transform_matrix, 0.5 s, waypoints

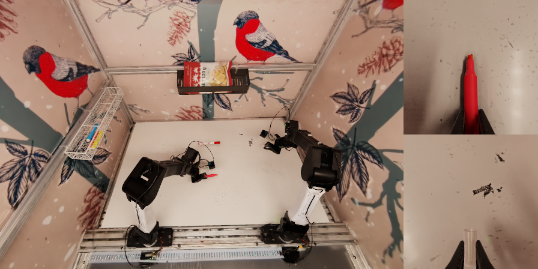R 444 -324 73, 37 41 -84, 86 -50 13, 14. L 292 49 14, 9 -57 -81, -99 -15 0, 14. Camera -116 63 881, 64 0 -77, -2 -100 -1
right matrix: 0.364 0.855 0.369 0.444 0.764 -0.501 0.406 -0.324 0.532 0.135 -0.836 0.073; gripper: 0.014
left matrix: 0.116 -0.989 0.087 0.292 -0.806 -0.145 -0.574 0.049 0.581 -0.004 -0.814 0.014; gripper: 0.014

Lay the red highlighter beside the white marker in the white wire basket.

right matrix: -0.181 0.901 0.394 0.394 0.797 -0.101 0.596 -0.221 0.577 0.422 -0.700 0.082; gripper: 0.000
left matrix: 0.144 -0.972 0.185 0.290 -0.772 -0.228 -0.593 0.047 0.619 -0.058 -0.783 0.053; gripper: 0.000
